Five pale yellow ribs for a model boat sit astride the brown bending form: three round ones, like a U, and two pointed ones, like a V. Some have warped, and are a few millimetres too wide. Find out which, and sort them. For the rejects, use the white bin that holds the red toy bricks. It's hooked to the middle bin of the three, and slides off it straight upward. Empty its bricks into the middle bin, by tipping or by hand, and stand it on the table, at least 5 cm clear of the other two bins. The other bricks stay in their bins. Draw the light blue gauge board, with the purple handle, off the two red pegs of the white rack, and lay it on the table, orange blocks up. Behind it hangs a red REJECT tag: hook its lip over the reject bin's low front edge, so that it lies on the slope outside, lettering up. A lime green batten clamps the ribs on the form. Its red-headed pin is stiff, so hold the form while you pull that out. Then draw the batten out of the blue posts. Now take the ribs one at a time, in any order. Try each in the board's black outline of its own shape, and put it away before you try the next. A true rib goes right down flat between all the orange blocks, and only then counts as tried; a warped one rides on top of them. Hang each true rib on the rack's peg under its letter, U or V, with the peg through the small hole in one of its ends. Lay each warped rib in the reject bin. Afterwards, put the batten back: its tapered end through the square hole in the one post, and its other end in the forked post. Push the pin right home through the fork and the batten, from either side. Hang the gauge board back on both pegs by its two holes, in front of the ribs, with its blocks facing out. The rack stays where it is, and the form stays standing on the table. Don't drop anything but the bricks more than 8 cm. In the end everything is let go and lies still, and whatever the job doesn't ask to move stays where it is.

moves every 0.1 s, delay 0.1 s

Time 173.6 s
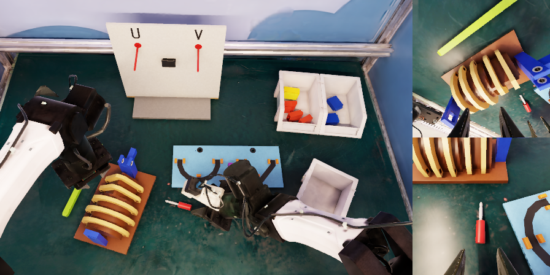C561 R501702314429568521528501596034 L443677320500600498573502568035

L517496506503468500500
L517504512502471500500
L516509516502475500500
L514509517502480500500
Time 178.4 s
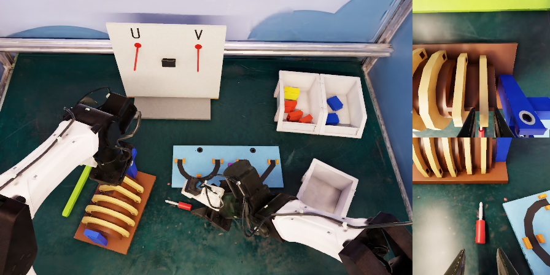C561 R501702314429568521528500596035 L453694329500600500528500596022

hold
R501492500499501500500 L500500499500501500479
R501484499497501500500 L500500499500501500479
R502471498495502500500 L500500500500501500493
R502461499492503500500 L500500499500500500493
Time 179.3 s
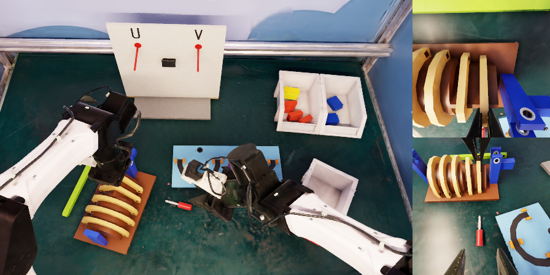C561 R500683316428566521531505595035 L453691329500600499528501596008

R505460490479505498500 L498434475512506502493
R504460491477505498500 L494439461518508503493
R502466491476506498500 L497453457521510504493
R500473492474506497500 L500465465523510504493
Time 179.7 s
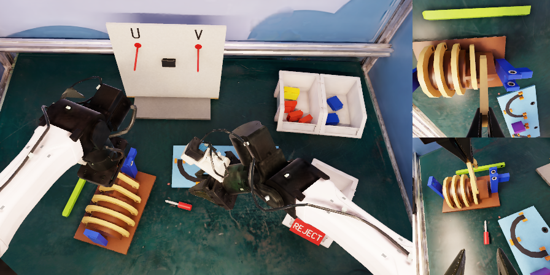C561 R500667316427567516535516592035 L453674322499599511533489594008

R498485494472506496500 L508479484524509505493
R497490495472507495500 L514486498526508504493
R497490496472507496500 L519488508528507503493
R496487496473507497500 L521486513530507502493
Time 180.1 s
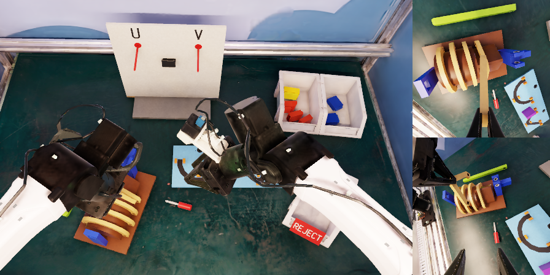C561 R498657317429569508540532586035 L455670312496595530547476585008

R495485497474507497500 L522483514531507500493
R494485497474507497500 L523480515532506499493
R494486497474507497500 L524479514532506499493
R494486497473507497500 L525477514533506498493
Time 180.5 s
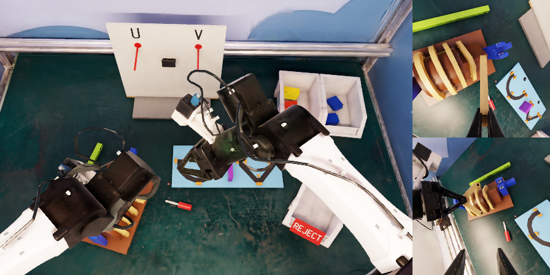C561 R494649319429570500546546576035 L462671312496586551559460571008

R495488497473507497500 L525477514533507498493
R494490497473507497500 L524475514533507498493
R492499497473506497500 L525472514533508498493
R488507498472506496500 L526470513533508497493
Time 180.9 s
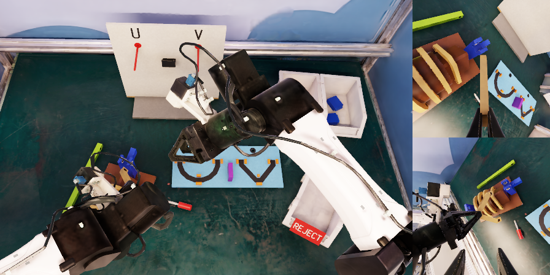C561 R490641321428569492551560562035 L469672312500569573568447550008

R484521501472506496500 L524470512530507496493
R481530503473506496500 L522469511527506496493
R478537503475506496500 L516469510521503494493
R477536504478506497500 L511470508516501494493
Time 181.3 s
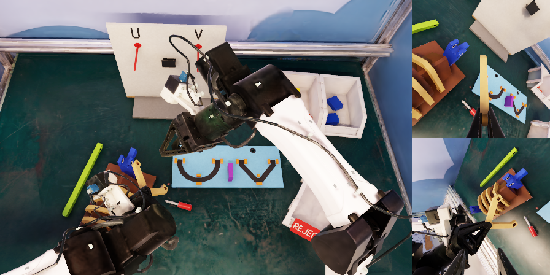C561 R486647324430569483556569546035 L474671313506555584574441534008

R479526503484504499500 L507472507511499493493
R478521498488502500500 L505475505509499494493
R479518495491501501500 L504478503507499494493
R480519494493500501500 L504479503507500494493
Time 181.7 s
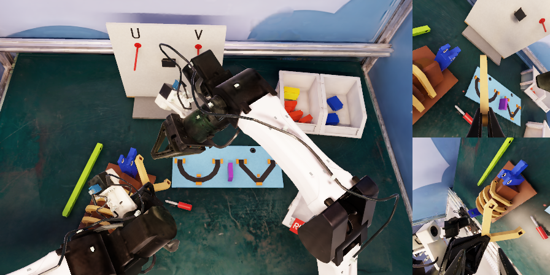C561 R481654326430568479560572534035 L475669315506549587573438529008

R482522494493500500500 L504482502506500495493
R487519496494500499500 L503488502504500497493
R488517496494500499500 L503494501
R489517496494499499500 L502498501
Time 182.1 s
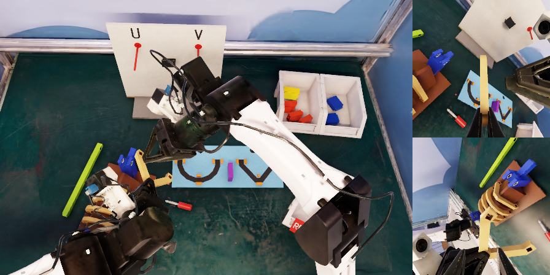C561 R477657325429567478559574533035 L475664315508544589571434526008

R490520495494499498500 L502499500
R490521494494499498500
R490521493494499498500
R491519494495499498500
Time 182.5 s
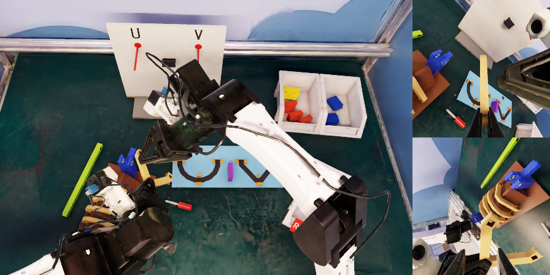C561 R475659324429566478559574532035 L476664315508543590571434526008

R493516496495499498500
R495515497495499498500
R497515497495499498500
R497515497495499498500
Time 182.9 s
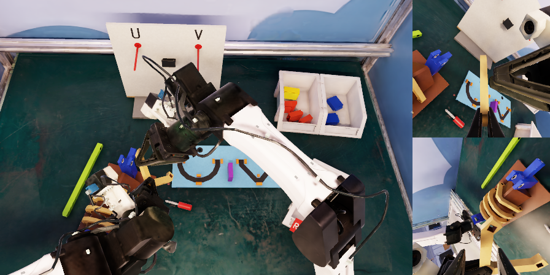C561 R473659323428566478558574532035 L476664315508543590570434525008

R497514497495499498500
R498514497495499498500
R498513496495499498500
R499508496497499498500
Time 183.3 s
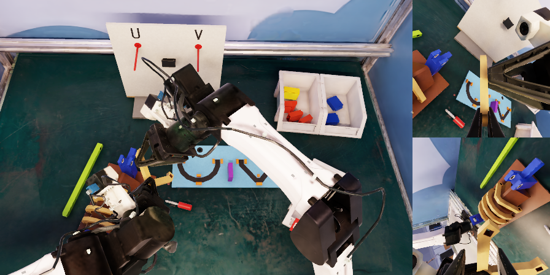C561 R473661324429566476559574531035 L476664315508543590570434526008

R500503496
R500499497
R501499498
R501499499
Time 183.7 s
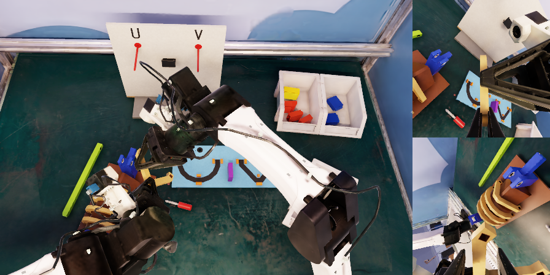C561 R473663323430567475560574530035 L476664315508544590571434526008

hold
hold
hold
R500498501
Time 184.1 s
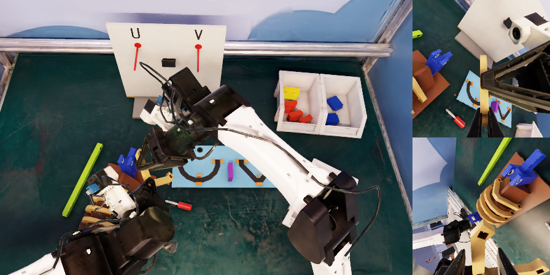C561 R473663323430567474560574529035 L476664315508544590571434526008

R500498501
R500498501
R500498501
R500498501
R500498501
R500498501
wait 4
R500499501500500501465
R500499501500500501465
R500499500500500500486
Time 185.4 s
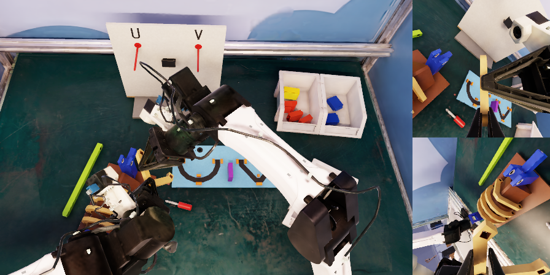C561 R473663322430567474560574530014 L476664315508544590571434526008

R500500500500500500488
R500500500500500500488
R500500501500501500488
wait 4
L499499500500500500514
L499500500500500500514
L499500500500500500512
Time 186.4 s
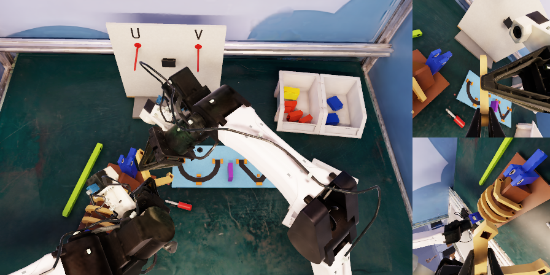C561 R473663323430566474560575530013 L476664315508544590570434526015

hold
hold
R501501499
R501501499 L497496490498499499500
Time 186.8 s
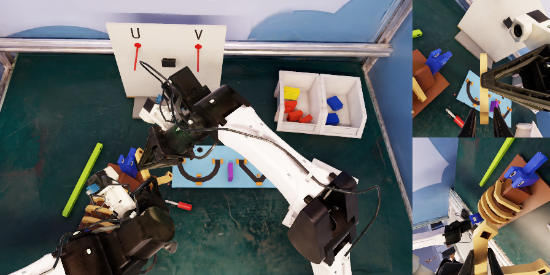C561 R472663323430566474559575530013 L476664315508544590570434526021

L495491479497499499500
R511506506501499497490 L489496485490495498500
R521512513503499495490 L480504496485490498500
R533517511505497490490 L477515505481488499500
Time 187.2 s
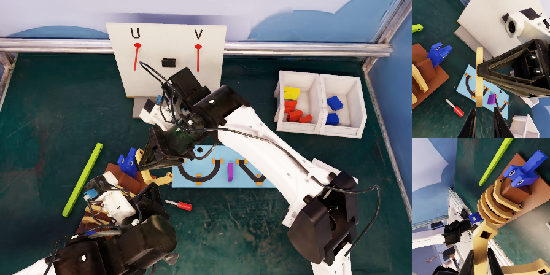C561 R473663323430567474560574530013 L476661311510547588568433529021

R543521511507496487490 L480524503479491501500
R548524505507495484490 L485527500479494500500
R538519499505495487490 L490521498484496500500
R539514497506495487490 L492518498485496499500
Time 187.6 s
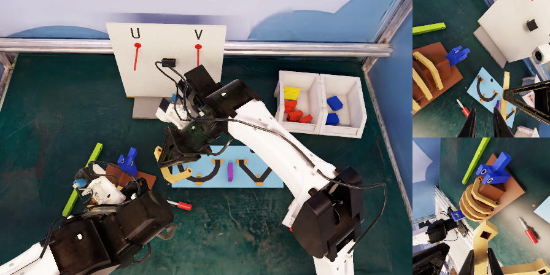C561 R483669327438574476566567534013 L470664314501561579563438547021

R542508497508494487490 L492517499484496499500
R549508498509494486490 L490518502483495499500
R541505499508495488490 L492516500486496499500
R542508499507495487490 L492517498485497499500
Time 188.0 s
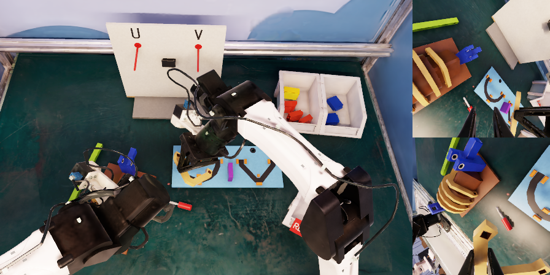C561 R496674327449583479573555541013 L467667316498571570558444559021

R544510499507494486490 L492517498484496499500
R551513498508493484490 L490517501483494498500
R542508499506495487490 L493515499486496499500
R542508499507494487490 L492516497485496499500
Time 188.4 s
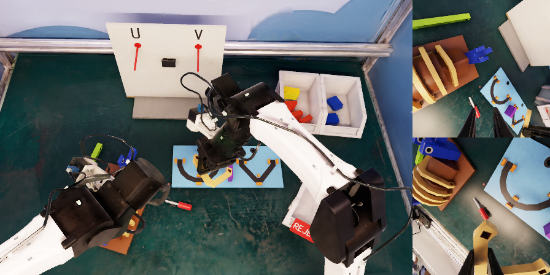C561 R506678327458589481576545547013 L465670317496579562554450567021

R544509499507494486490 L492516497484496498500
R550512498507494484490 L490517499482494498500
R541508500507495487490 L492515497485496499500
R539510504508494487490 L492516496484496499500
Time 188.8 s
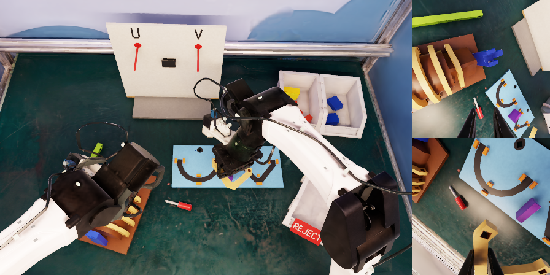C561 R517682327470594485579534552013 L462672319495586552549457576021

R539514508508493486490 L491516496483496498500
R544519511508493484490 L489517498481494498500
R535513509507495487490 L492515496485496499500
R529517515507495487490 L493515494484497499500
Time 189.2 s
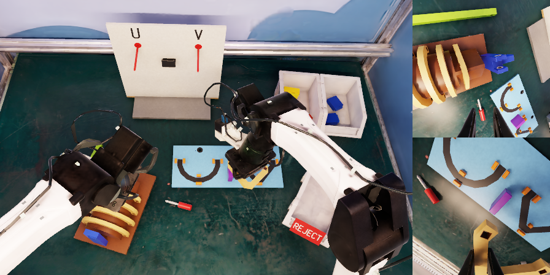C561 R529689329483598490579520558013 L459676321494592539543467584021

R523520520507494488490 L492515494483496498500
R522525525507495487490 L490516496481495498500
R520526519504496488490 L492515494484497499500
R518530515501497489490 L492515492483497499500
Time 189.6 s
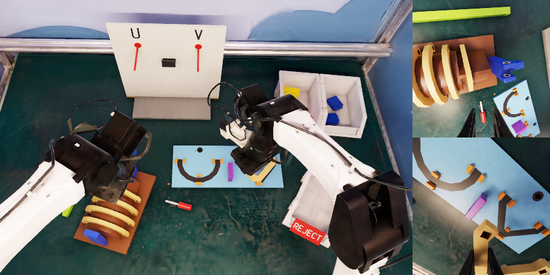C561 R532692335490599498578509562013 L457678322495596529538475589021

R515528512500497490490 L491514492483497498500
R514525511500498491490 L490514494482496498500
R513523509500498492490 L491514492483497499500
R512520505499499493490 L494512490485499499500
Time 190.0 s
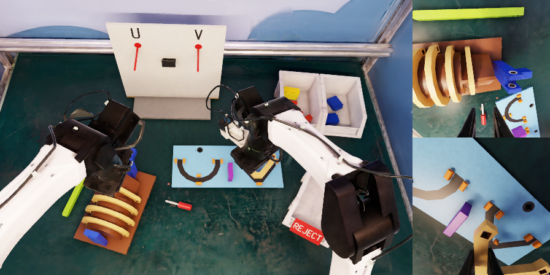C561 R534698339495600501577503564013 L454680324496598518532484593021

R511519501498499494490 L495510489487499499500
R510519499497499495490 L495509489488499499500
R510520498497499495490 L495510490488499500500
R509519498497500495490 L495510490488499500500
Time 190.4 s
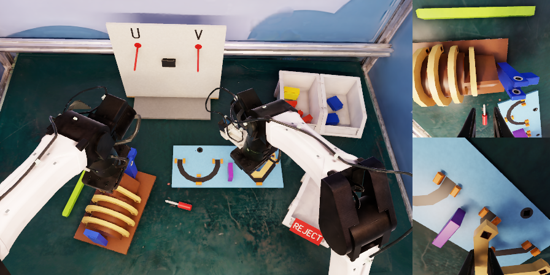C561 R534702341497600502576501565013 L453682325497599511530491595021

R509519498497500495490 L495510490488499500500
R509516498497500495490 L495508489490499500500
R509513497496500495490 L497507489491499500500
R509511496496500496490 L497506488492500500500
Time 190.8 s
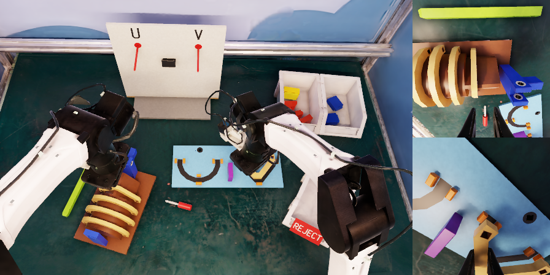C561 R534704341497600503576500565013 L453683325498600507529494596021

R509510496496500496490 L497506489493500500500
R509510496496500496490 L497506489493500501500
R509510496496500496490 L498506491494500501500
R508508496497500496490 L498505493495500501500
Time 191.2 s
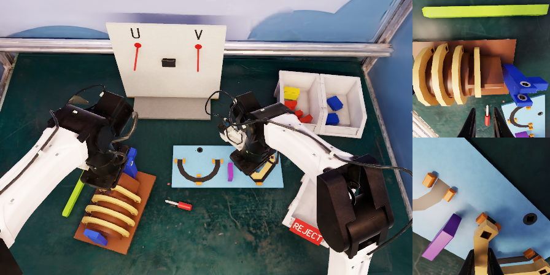C561 R535705341498600502576500565013 L452683324498600504529497596021

R506505496497500497490 L499502496
R504501496 L499501497
R502501497 L500500499
R501500498
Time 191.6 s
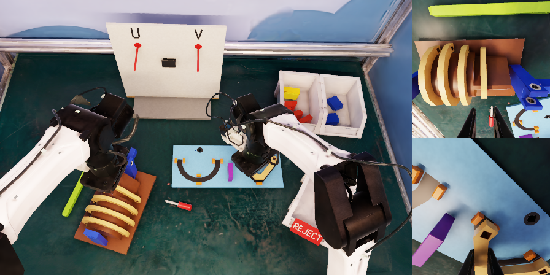C561 R536707341500600501576499565013 L452684322497600500529501596021

hold
hold
hold
hold
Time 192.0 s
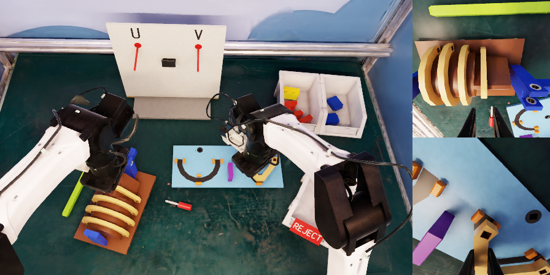C561 R537707340501600500576499565013 L452684322497600500529501596021

hold
R499500501
R499501501
R499502501
R499502500
R499502500
R499503500500501500490
R499503499
R499503499
R499502499
R499502500
R499502500
R499502500
R499502499
R499502499
R500502499
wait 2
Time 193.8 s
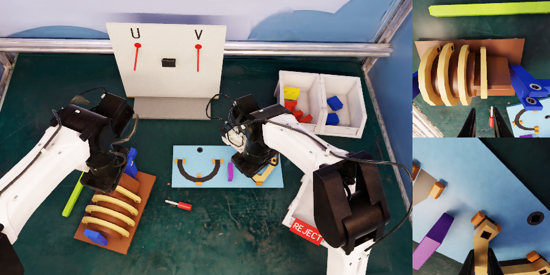C561 R537708340501600499577500564013 L452684322497600500529501596021

hold
R501502499
R500503501500500501490
R500503502
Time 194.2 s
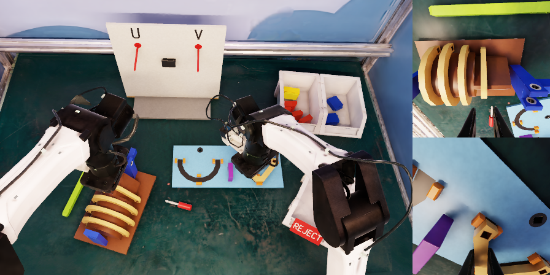C561 R537709340501600499577500564013 L452684322497600500529501596021

R499504502
R500502502
R500502501
R500502501
R500502501
R500502501
R500502501
R500502501
R500502501
R500502501
R500500500
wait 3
R500495500 L499510500
R500491500 L498521501500500499500
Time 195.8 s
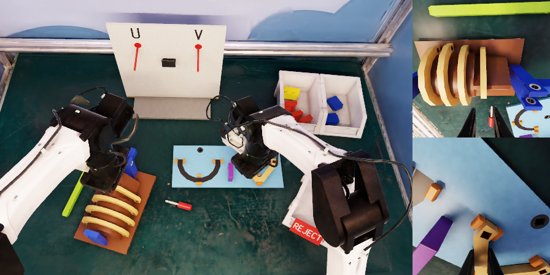C561 R537709340501600499577500564013 L452684322497600500529500596021

R500482500 L498529500
R500473500 L499530502
R501464492505502503490 L501520505
R502456484510505505490 L502511506
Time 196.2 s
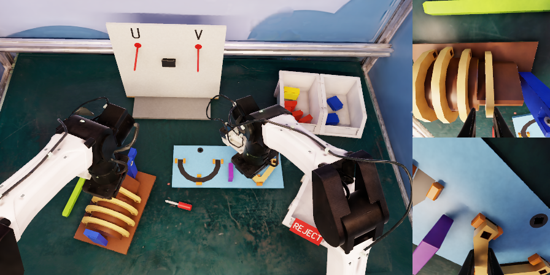C561 R537708340501600498577500564013 L451691321497600499529502596021

R505454474516508509490 L501510504
R504454474522510512490 L500510503
R497460484525512514490 L499507501
R491464494527512515490 L499505501
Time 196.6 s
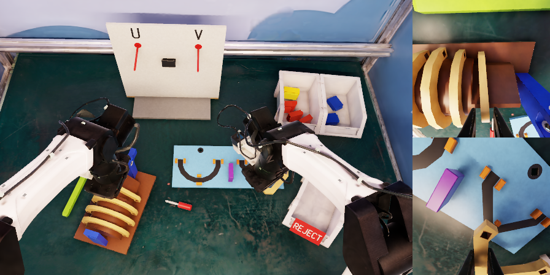C561 R542700328497600508582498558013 L452693322498600501529499596021

R481466510527512516490 L499504499
R476465519528513516490 L500503498
R471463532529513516490
R468462539529514516490
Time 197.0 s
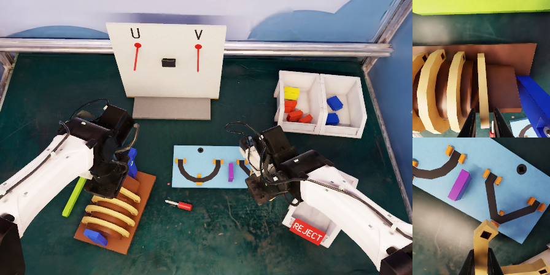C561 R539695325487595528588498548013 L451694322498600501529500596021

R467459543530515516490
R467457545531515517490
R467455545531515517490
R468454545531515518490
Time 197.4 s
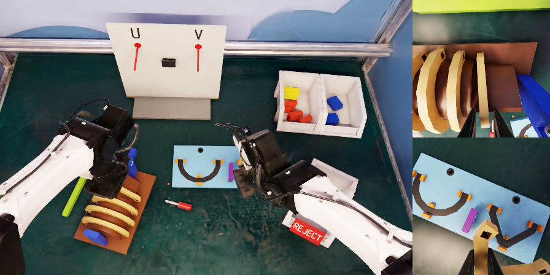C561 R530691333482586548593499538013 L452694322498600500529500596021

R468453546531516518490
R468455545531516518490
R469455544530516518490
R469452543531516519490
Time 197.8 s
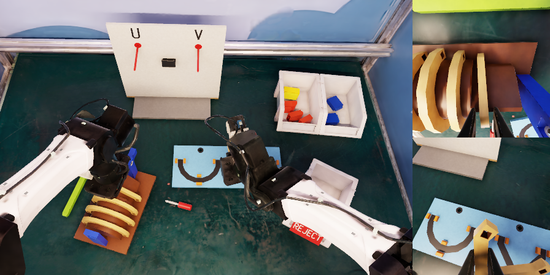C561 R520686344480569569597503525013 L452694322498600500529500596021

R470448543532516519490
R470444543533517520490
R469440543534517521490
R477439535528513519490
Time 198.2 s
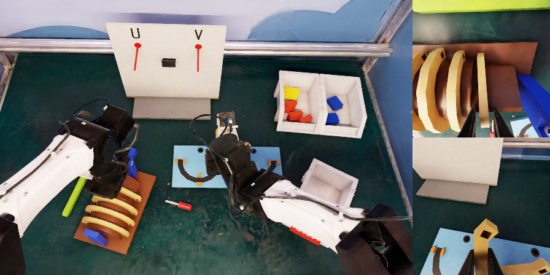C561 R514686352483555582598506516013 L452694322498600500529500596021

R476434534529513520490
R476432535531514521490
R470433537533515522490
R470437535532514522490
